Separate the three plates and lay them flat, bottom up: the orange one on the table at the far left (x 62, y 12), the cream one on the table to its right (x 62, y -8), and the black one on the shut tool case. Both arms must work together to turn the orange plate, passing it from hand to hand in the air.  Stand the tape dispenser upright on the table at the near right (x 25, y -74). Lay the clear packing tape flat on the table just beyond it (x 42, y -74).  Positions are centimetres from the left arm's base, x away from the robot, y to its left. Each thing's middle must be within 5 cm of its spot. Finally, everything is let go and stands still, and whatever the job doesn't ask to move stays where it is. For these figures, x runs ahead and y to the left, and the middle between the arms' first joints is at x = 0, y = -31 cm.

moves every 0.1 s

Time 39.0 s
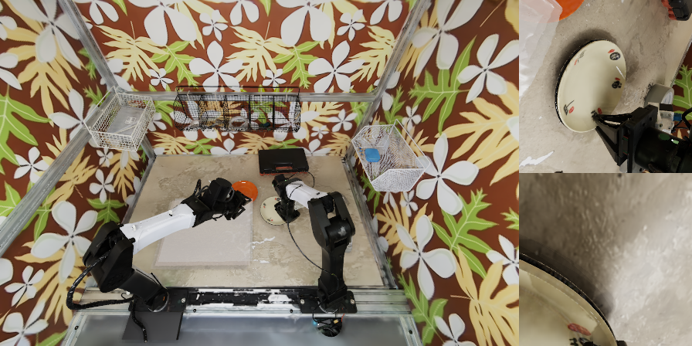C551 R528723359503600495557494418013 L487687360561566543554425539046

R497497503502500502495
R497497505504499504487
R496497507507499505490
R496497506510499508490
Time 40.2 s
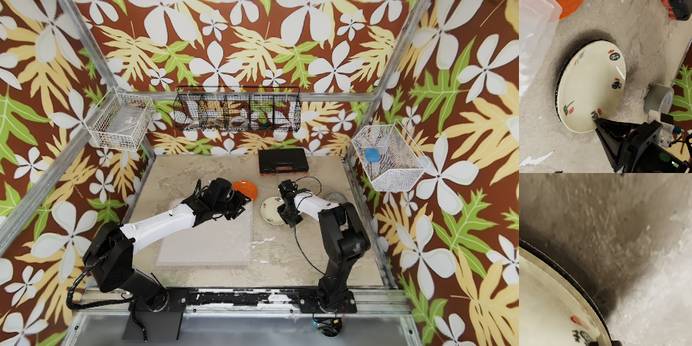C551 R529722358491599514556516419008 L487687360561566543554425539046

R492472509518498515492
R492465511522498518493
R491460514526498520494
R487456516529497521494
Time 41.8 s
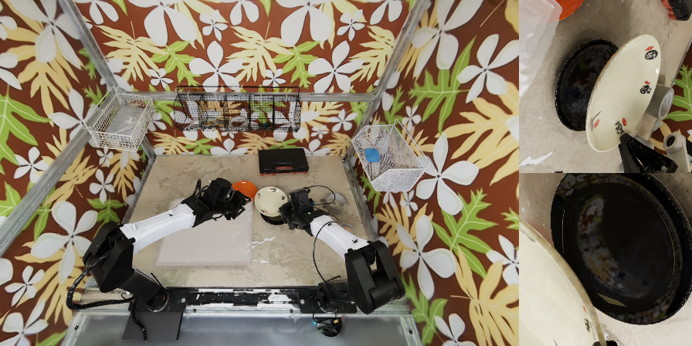C551 R521704361463577552542564436004 L487687360561566543554425539046

R491475513510498505497
R494487507506498503497
R498497502
hold
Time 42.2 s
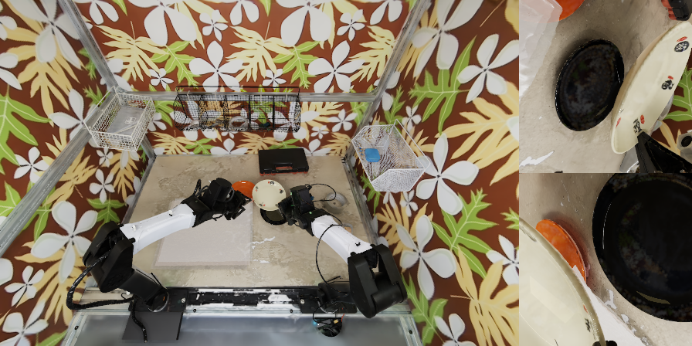C551 R519699364459571557540570441004 L487687360561566543554425539046

R500502499
R501502499
R501502499
R501502499
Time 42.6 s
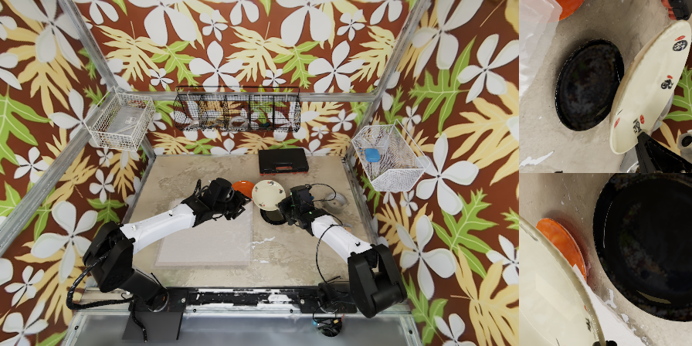C551 R519698363459571557541570442004 L487687360561566543554425539046

R501502499
R501502499
R501502499
R500502499
R500502499
R500502498
R500502499
R500502498
R500502498
R500502499
R500502499 L507501505508500496506
R500502499 L514502510516501492506
R500502499 L520516514522501491500
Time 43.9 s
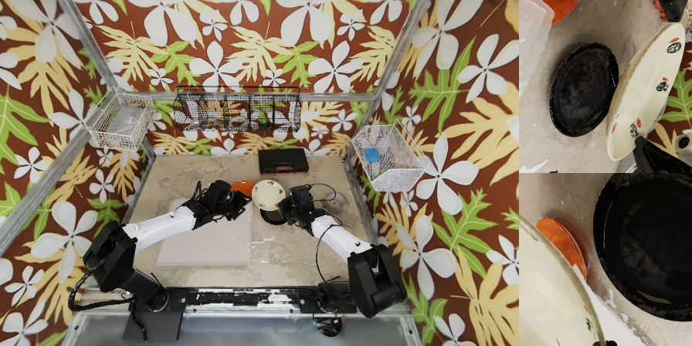C551 R519698363459571557541570442004 L488690361563562547551421534051

R500502499 L527525517525502491500
R501502499 L530521522521501492500
R501502499 L531508526517500493500
L526491525514500493500
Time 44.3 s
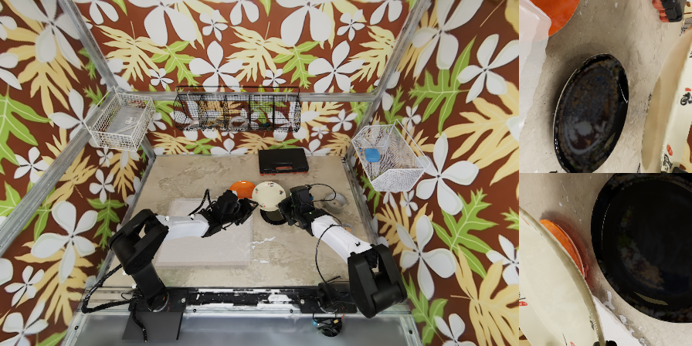C551 R519699363459572557541570441003 L495703365566554553550416523051

L522485521511500494500
L515483514508500495500
L510486508506500497500
L507491504504500498500
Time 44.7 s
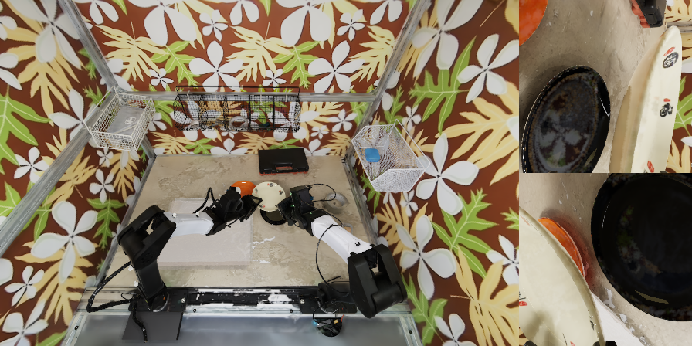C551 R519699363459571557541570441003 L498701369567548556547414519051

L506493503503500499500
L506493503503500499500
L505493503503500499500
L504495502
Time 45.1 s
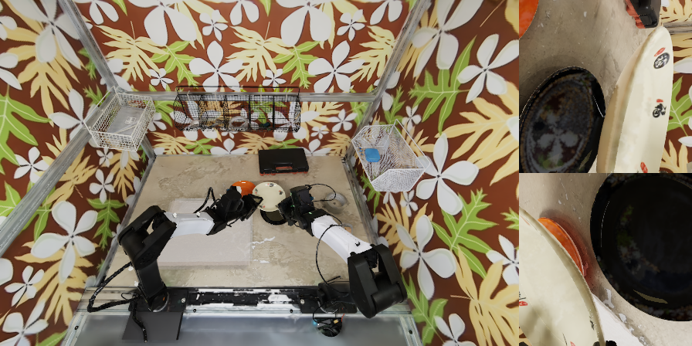C551 R519699363459572557541570441003 L499700370568547557546413517051

L502497501
hold
hold
hold
hold
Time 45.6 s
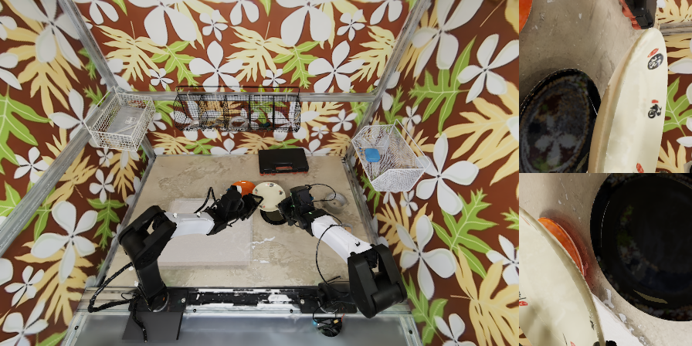C551 R519699363459572557541570441003 L499699370568546557546413516051

L500500500500500500460
L500500500500500500460
L500500500500500500467
L501498500500501499487
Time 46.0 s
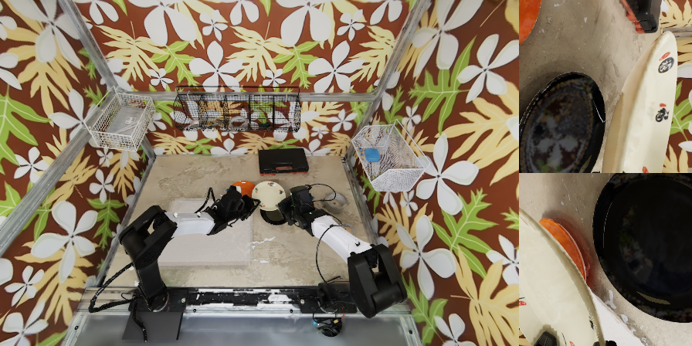C551 R519699364459571557541571442003 L499700371566547559546413518006

L502497499501502499494
R500501498 L502498498502503501495
R500501498 L502498497502503501495
R500501498 L502498498502503501495
R500501498 L502499498502503501495
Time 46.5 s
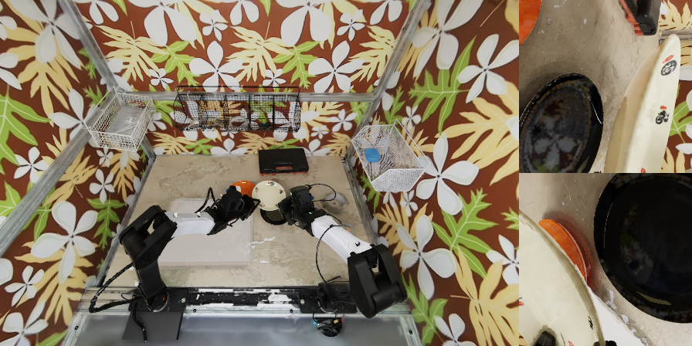C551 R519699364459571557541571442003 L499700371566547559545413519005

R500501498 L502499498502503501495
L502499498502503501495
L502499498
L501499498
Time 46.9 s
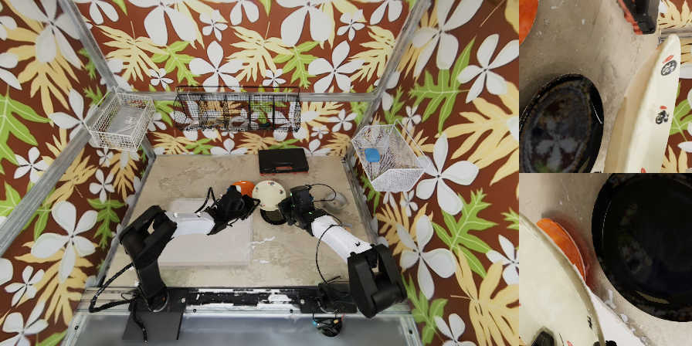C551 R519699363459571557540570441003 L499700371566547559546413517005

L501499498
L501499498
L501499498
L501499498
L501499498
L501499498
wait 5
R500500501500499500530
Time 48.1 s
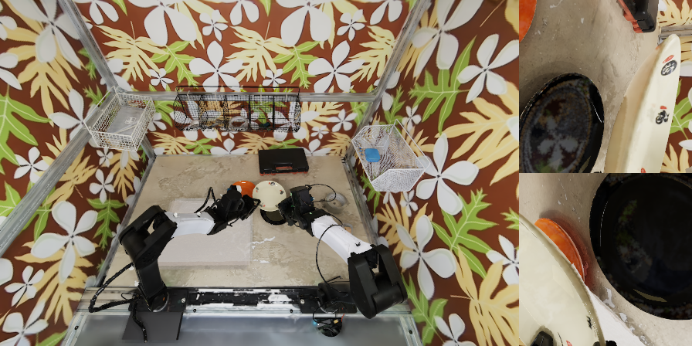C551 R519699363459572556541570441008 L499700370567547558547413515005

R500500501500499500530
R502494498501501501520 L499500501498498499496
R506489495 L493500507498493499496
R510486488500505502500 L488494508500492500496
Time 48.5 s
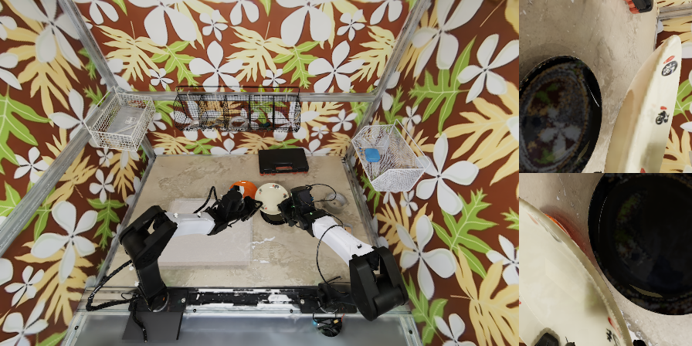C551 R519698361458572556542570442032 L501699368571546553548413511005

R513487483500508502500 L484488506502493502496
R514501481500513502500 L473480509510496509496
R513518480498517502500 L464476513517498516496
R511534482496521501500 L452477526529500527496
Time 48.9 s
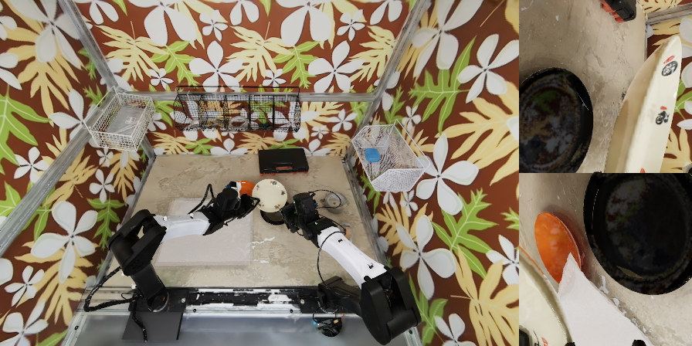C551 R521698354462571559538570440032 L497691369569543558553415500005

R510537488498524501500 L442482538538500536496
R510532494501525501500 L437489545544501544496
R511528497503525502500 L435493547548502549496
R511519502504522502500 L437492548549504551496
